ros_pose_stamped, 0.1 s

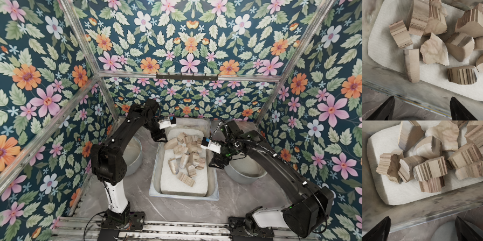R 245 -118 222, 13 44 -89, 95 -31 -2, 79. L 371 141 220, 13 -43 -89, -95 -32 2, 68. Camera -118 34 865, 69 2 -72, 4 -100 1
right_pose: {position: {x: 0.2449, y: -0.1181, z: 0.2222}, orientation: {x: -0.787, y: -0.570, z: -0.187, w: 0.146}}
right_gripper: {position: 0.0795}
left_pose: {position: {x: 0.3714, y: 0.1410, z: 0.2204}, orientation: {x: 0.790, y: -0.567, z: 0.182, w: 0.142}}
left_gripper: {position: 0.0678}

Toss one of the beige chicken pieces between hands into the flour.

right_pose: {position: {x: 0.2655, y: -0.1167, z: 0.2275}, orientation: {x: -0.774, y: -0.571, z: -0.230, w: 0.151}}
right_gripper: {position: 0.0802}
left_pose: {position: {x: 0.3821, y: 0.1313, z: 0.2205}, orientation: {x: 0.801, y: -0.566, z: 0.157, w: 0.111}}
left_gripper: {position: 0.0544}
